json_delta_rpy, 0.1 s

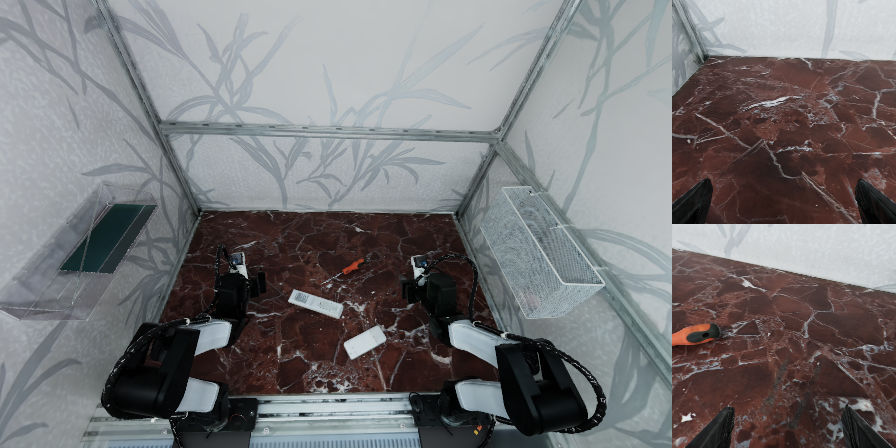R 355 -253 114, 89 11 -45, 18 -98 11, 71. L 368 287 110, 91 11 -39, 11 -99 -2, 93. Camera -117 42 894, 66 -5 -75, -2 -100 5

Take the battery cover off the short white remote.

{"right": {"position": {"x": -15.0, "y": 9.7, "z": 1.8}, "rotation": {"roll": -0.1, "pitch": 0.6, "yaw": 7.0}, "grip": 0.75}, "left": {"position": {"x": -13.1, "y": -22.1, "z": 0.0}, "rotation": {"roll": 0.3, "pitch": 0.8, "yaw": -3.6}, "grip": 0.79}}
